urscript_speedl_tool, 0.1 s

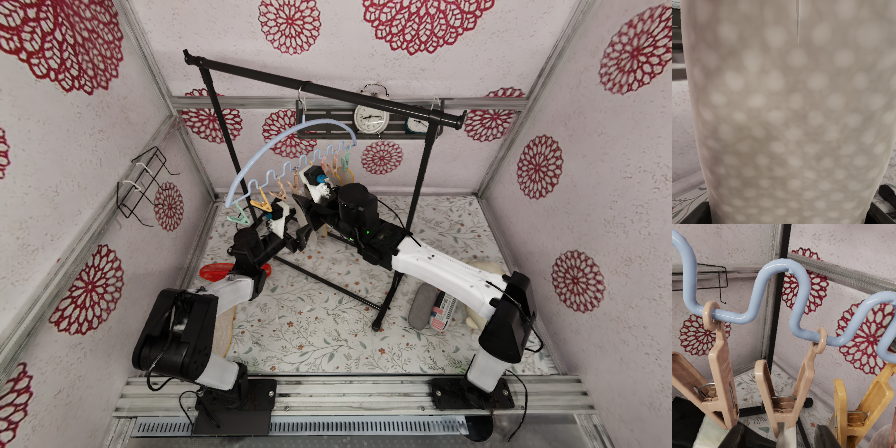R -80 470 488, -71 8 70, 69 -13 71, 38. L -96 603 521, 67 -7 74, 74 -1 -67, 71. Camera 865, 0 77 64, 100 0 0

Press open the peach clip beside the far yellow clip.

speedl(in_tool([-0.004, 0.003, 0.056, 0.00, 0.00, 0.00]), a=5) # right
rq_move(154) # right
speedl(in_tool([0.000, 0.000, 0.000, 0.00, 0.00, 0.00]), a=5) # left
rq_move(74) # left
